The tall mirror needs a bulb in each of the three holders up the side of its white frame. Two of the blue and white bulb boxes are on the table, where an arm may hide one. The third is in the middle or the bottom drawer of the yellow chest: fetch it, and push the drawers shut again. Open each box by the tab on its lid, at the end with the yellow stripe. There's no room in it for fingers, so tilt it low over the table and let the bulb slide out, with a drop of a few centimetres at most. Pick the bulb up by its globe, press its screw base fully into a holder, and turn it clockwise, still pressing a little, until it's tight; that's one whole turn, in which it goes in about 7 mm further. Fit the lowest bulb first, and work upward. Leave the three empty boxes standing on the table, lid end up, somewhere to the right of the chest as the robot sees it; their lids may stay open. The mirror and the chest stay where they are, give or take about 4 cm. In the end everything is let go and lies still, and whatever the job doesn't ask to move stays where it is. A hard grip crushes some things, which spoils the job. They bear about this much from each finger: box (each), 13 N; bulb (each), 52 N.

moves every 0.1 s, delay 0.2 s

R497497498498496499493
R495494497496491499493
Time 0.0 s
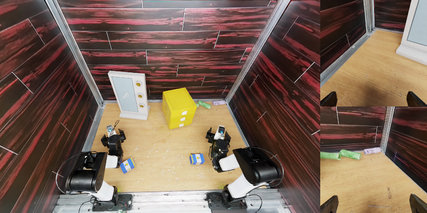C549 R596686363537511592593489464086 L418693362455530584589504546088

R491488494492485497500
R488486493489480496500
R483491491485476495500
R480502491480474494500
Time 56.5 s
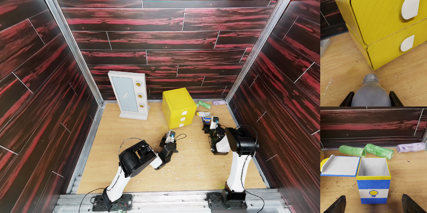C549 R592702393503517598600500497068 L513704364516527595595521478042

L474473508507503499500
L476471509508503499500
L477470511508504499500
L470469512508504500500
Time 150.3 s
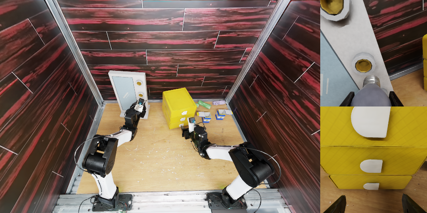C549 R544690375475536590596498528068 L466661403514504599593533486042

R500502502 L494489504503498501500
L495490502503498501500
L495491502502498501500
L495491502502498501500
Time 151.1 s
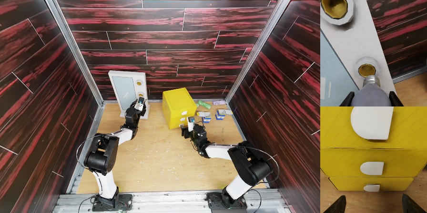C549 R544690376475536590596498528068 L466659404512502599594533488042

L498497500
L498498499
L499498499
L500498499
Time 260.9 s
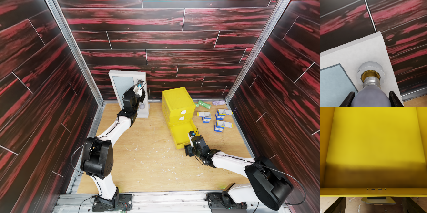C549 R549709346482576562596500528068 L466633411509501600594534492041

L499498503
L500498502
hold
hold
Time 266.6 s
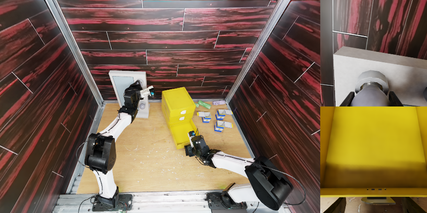C549 R549709346482576562596500528068 L466633416508500600517598499041

hold
hold
L500502500500500500540
L500502500500500500540
L500502500500500500528
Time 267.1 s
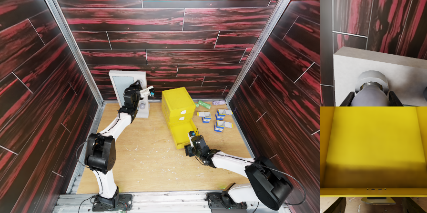C549 R549709346482576562596500528068 L465632416509500600517598499056

L502502499499500500505
L503502499
L503502499
L502502499
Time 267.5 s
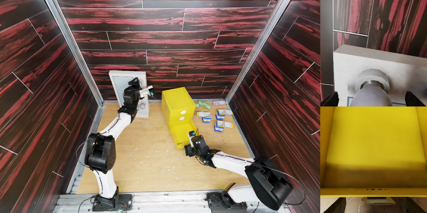C549 R549709346482576562596500528068 L465632416508499600517598499084

L501502499
L500502499497500478500
L500502499495501457500
L500502499494501439500
L500502499493502430500
L500501499493502425500
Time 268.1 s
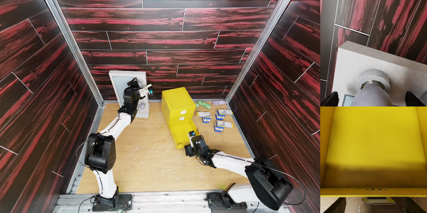C549 R549709346482576562596500528068 L465632416508499600544590497084

L501501499492502423500
L501501499492502422500
L501501499492502421500
L501500499492502421500
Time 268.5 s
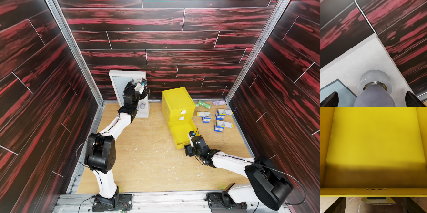C549 R549709346482576562596500528068 L465632416509499600592539492084

L501500499492502421500
L501500499492502421500
L501500498492502421500
L502499498492502421500
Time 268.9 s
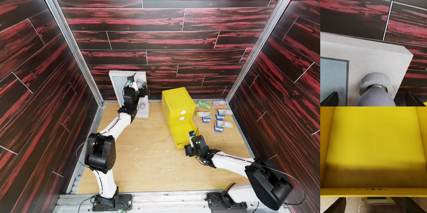C549 R549709346482576562596500528068 L464632416509499600589456492084

L502499498492502422500
L502499498492502422500
L502499498492502422500
L502499498492502422500
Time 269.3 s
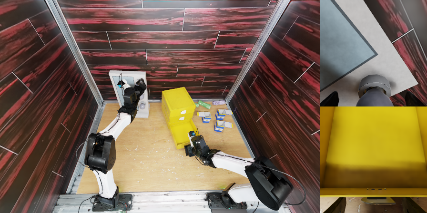C549 R549709346482576562596500528068 L464632416509499600534406496084

L502498498492502422500
L502498498494501444500
L502498498496501465500
L502498498498500482500
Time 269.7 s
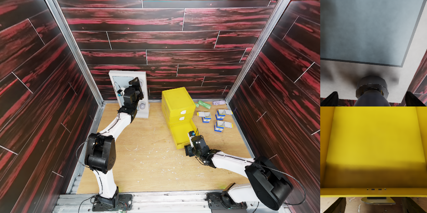C549 R549709346482576562596500528068 L464633416509499600473404501084

L502497498499500491500
L502497498499500496500
L502497498
L502497498
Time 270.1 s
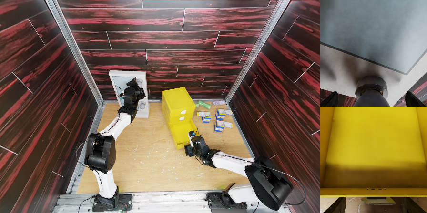C549 R549709346482576562596500528068 L464633416509499600459409503084

L501495498
L500494498
L499494499
L499493499
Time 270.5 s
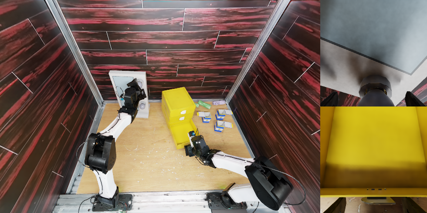C549 R549709346482576562596500528068 L465634416509501600459409505084

L500492499
L500493499
L501490498
L502488497
L502489497
L501491497
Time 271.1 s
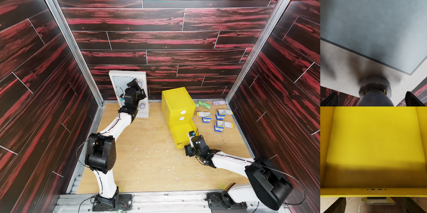C549 R549709346482576562596500528068 L465633416508501600459409504084

L500493497
L500494498
L500494498
L500494498
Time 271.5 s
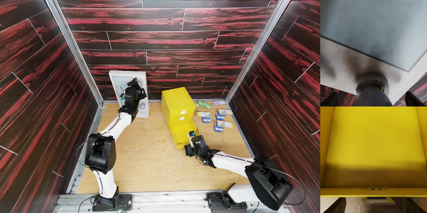C549 R549709346482576562596500528068 L465632416508501600459409504084

L500494498
L500495499
R500500500500500500505 L500497499
hold
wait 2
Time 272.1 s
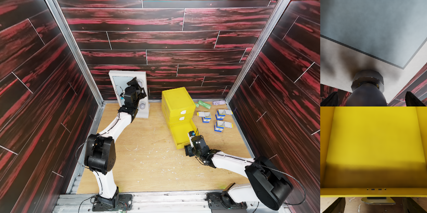C549 R549709346482576562596500528072 L465631415508500600459409503084

hold
L501503501
L501506502
L501505502
L500505502
L500505502
L500505502
L500505502
L500505502
L500505502
L500505502
L500506501
L500506501
L500508502
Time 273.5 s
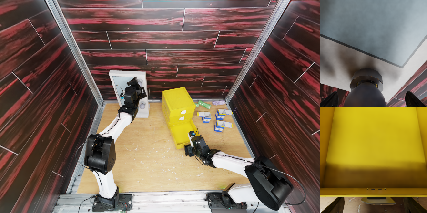C549 R549709346482576562596500528072 L465630415509499600459409502084

L500508502
L500508502
L500508501498500500460
L500508501499500500460
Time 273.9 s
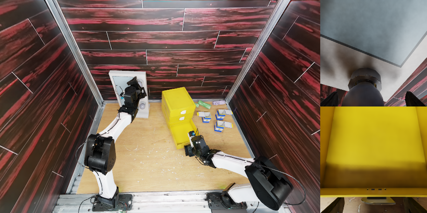C549 R549709346482576562596500528072 L465630415509499600459409502075

L500506501499500500469
L499501501500500500490
L500499501500500500494
L500499501500500500494
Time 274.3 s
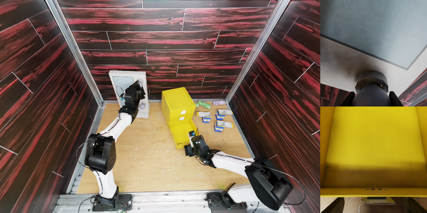C549 R549709346482576562596500528072 L465632415508500600459409503041

L500498501500500500494
L502497501501500508504
L503496502502500516500
L503496502504499538500
L503497502505499556500
L503497502506498570500
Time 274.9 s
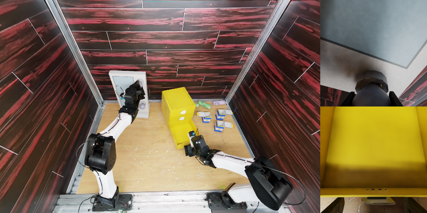C549 R549709346482576562596500528072 L465632415508500600471404502041

L503497502507498578500
L502498503506499567500
L502499503505499554500
L502499503505499558500
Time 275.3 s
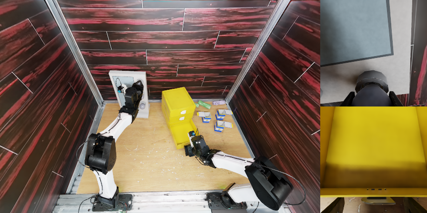C549 R549709346482576562596500528072 L466632416508500600541409497041

L501499503506499567500
L501499503507499576500
L501499503508498580500
L500499503508498583500
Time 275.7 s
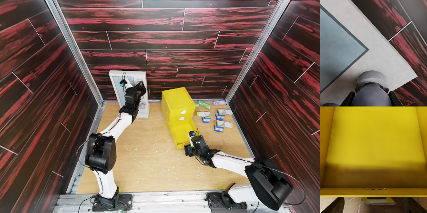C549 R549709346482576562596500528072 L466632416508501600586450493041

L500499503508498584500
L499498504507499570500
L498498504505499556500
L499498504505500559500
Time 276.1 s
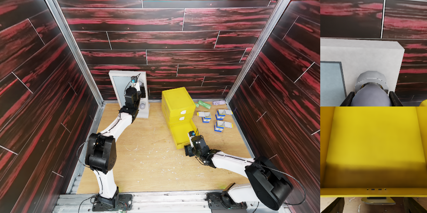C549 R549709346482576562596500528072 L466632416507500600599513493041

L501498503506500567500
L501497503507500576500
L501497503507500581500
L501497503506500568500
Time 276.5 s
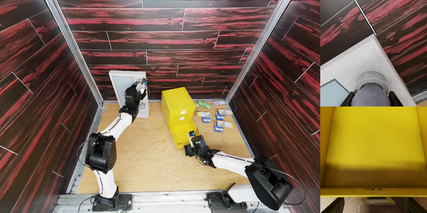C549 R549709346482576562596500528072 L466633416507500600574566495041

L501497503505500554500
L502497503504501544500
L502497504503501539500
L502497504502501527500
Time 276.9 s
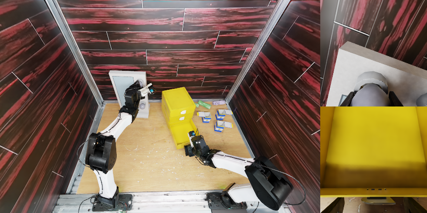C549 R549709346482576562596500528072 L466633416507500600527596498041

L502497503502501518500
L501498503501501511500
L501498503501501509500
L501498503501501507500
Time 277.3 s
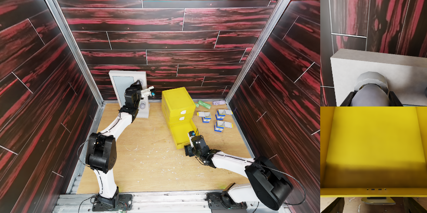C549 R549709346482576562596500528072 L466633417507500600510599499041

L501498503501501507500
L501498502501501505500
L501498501500501504500
L501498501
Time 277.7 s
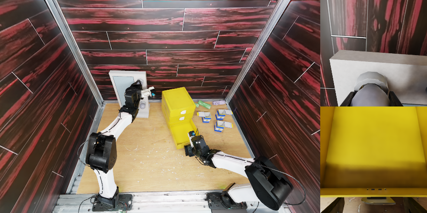C549 R549709346482576562596500528072 L466633417507500600506600500041

L500498500
L500498500
L500498499
L500498499
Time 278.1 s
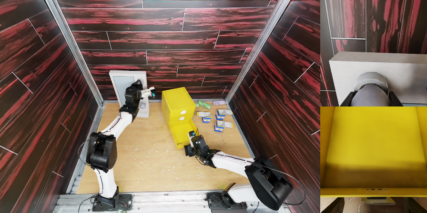C549 R549709346482576562596500528072 L466633417508500600503600499041

hold
L500498499
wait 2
L500498499500500499536
L500498499500500500536
L499500499500500498522
L499501499500499496500
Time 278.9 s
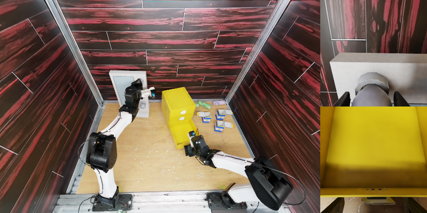C549 R549709346482576562596500528072 L467632417509500600500600500075

L498500499500499496500
L498500499500499497500
L498501493500499497500
L497501488500499497500
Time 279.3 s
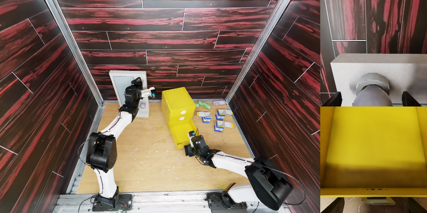C549 R549709346482576562596500528072 L467632417509500600501600499075

L497501481
L497493476
L497483475504499498500
L498483481505499498500
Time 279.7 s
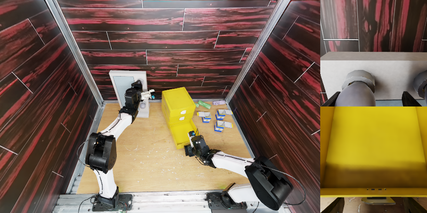C549 R549709346482576562596500528072 L466637415509504599502600496075

L498486485504499498500
L498490486503499499500
L498492485503499499500
L498490484503499499500
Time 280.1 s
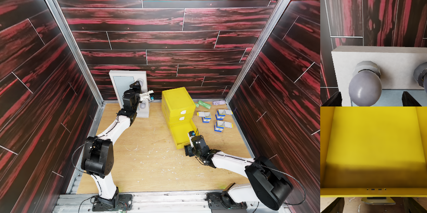C549 R549709346482576562596500528072 L465635410509503600503600496075

L498488484504499499500
L499487484504499499500
L500487487504499499500
L500488490504499499500
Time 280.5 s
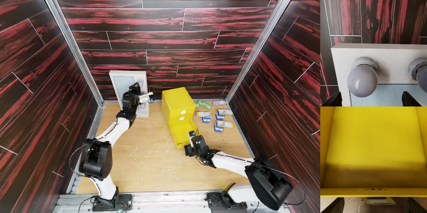C549 R549709346482576562596500528072 L464636408509503600503600496075

L501489492504499499500
L501491493503499499500
L501490493503499499500
L502490493503499499500
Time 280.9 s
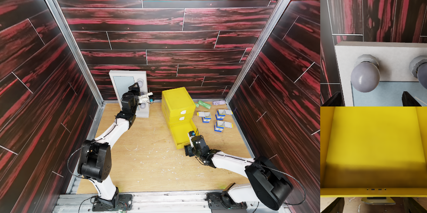C549 R549709346482576562596500528072 L464635407508503600503600497075

L502491494503500499500
L501493496
L500497498
hold
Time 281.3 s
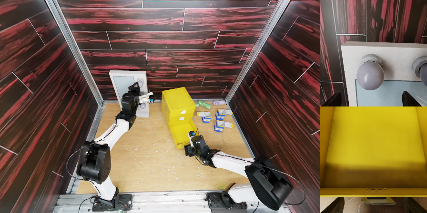C549 R549709346482576562596500528072 L464632405508500600503600500075

L500502500
hold
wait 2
L500502493499500499460
L499502485498500498460
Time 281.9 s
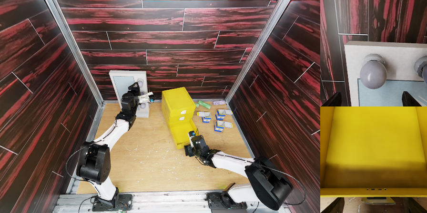C549 R549709346482576562596500528072 L464632405508500600504600500075

L503502480494500492460
L508501480490500486463
L517507486486500481472
L523517491482500480495
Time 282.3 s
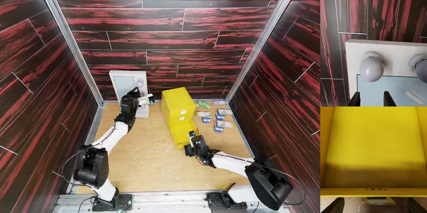C549 R549709346482576562596500528072 L465631400509501600510599498006

L530522498480500479500
L534521501480499478500
L538523506480499478500
L541531509479499479500
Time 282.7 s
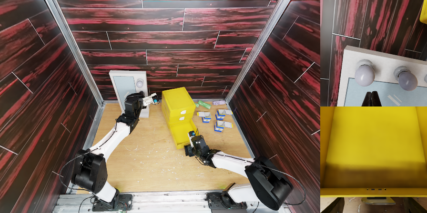C549 R549709346482576562596500528072 L476632396513514598533593483000

L528533509482498486500
L528532508482498487500
L531528508482498486500
L528521509486499487500
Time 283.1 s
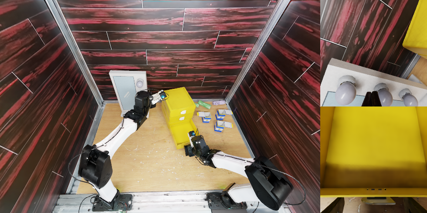C549 R549709346482576562596500528072 L486637397516524596547584471000

L533523507485499486500
L535527507483499486500
L532524507485500488500
L535526505484500487500
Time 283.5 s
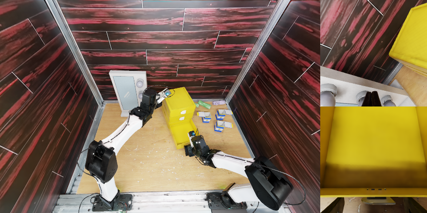C549 R549709346482576562596500528072 L496639399520531593559571463000

L537528504483500486500
L532524505485500488500
L537526503484501487500
L539529501482502485500
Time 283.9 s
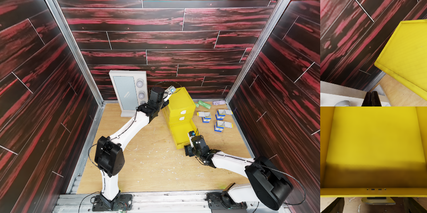C549 R549709346482576562596500528072 L507641400525537589569558457000

L543529502480502482500
L546532500479503481500
L541536498478503480500
L537539497477503480500
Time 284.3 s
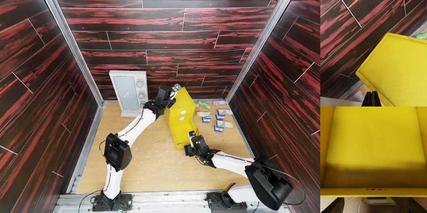C549 R549709346482576562596500528072 L520644401534543583579535450000

L529542497477502480500
L524542498478502480500
L516543498483502486500
L510542499488502492500
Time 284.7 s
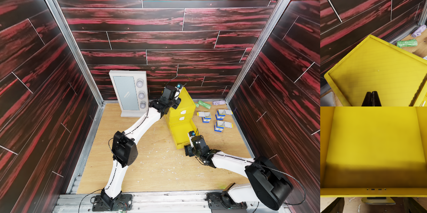C549 R549709346482576562596500528072 L527650400544549575583509445000

L507539501492502497500
L505531502496502498500
L504521504
L503521504
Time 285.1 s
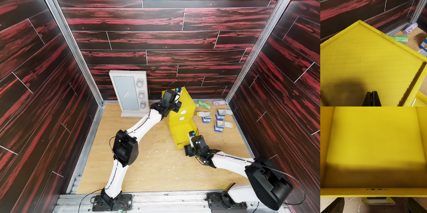C549 R549709346482576562596500528072 L529659399547552571583501445000

L503513504
L502512503
L501515502
L501518502
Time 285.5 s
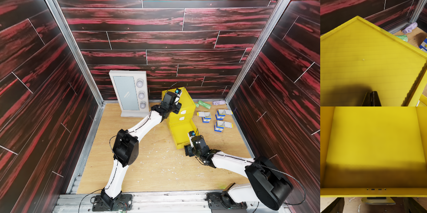C549 R549709346482576562596500528072 L529662400548551572583500445000

L500521501498502502500
L499521500497502503500
L499521499496502503500
L498521498495502504500
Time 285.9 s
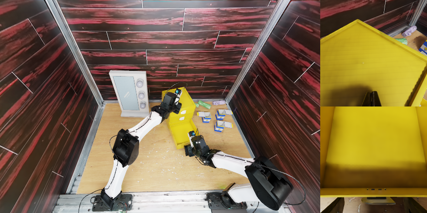C549 R549709346482576562596500528072 L530662401549547573583500445000

L498521498495502504500
L498521498495502504500
L498521498495502504500
L499520497495502504500
L499520497495502504500
L499520497495502504500
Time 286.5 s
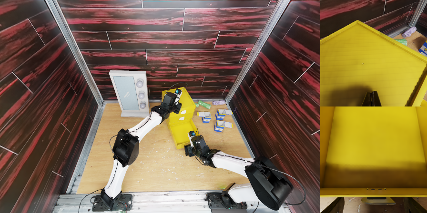C549 R549709346482576562596500528072 L530662401549547573583499444000

L499520497495502504500
L499519497495501504500
L499519497495501504500
L499519497495500504500
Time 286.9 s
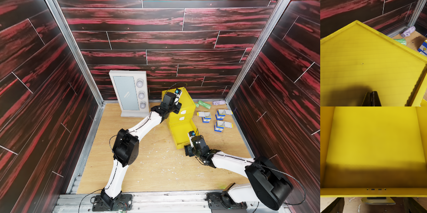C549 R549709346482576562596500528072 L530662401550547572582499443000

L499518497495500503500
L499517498496500503500
L498517498496500503500
L499516498496500503500
L499516498496500503500
L499516498496500503500
L498516498496500503500
L498516498496500503500
L499516498496500503500
L499516498496500503500
L499516498496500503500
R500500499500500500460 L498516498496500503500
R500500499500500500460 L499516498496500502500
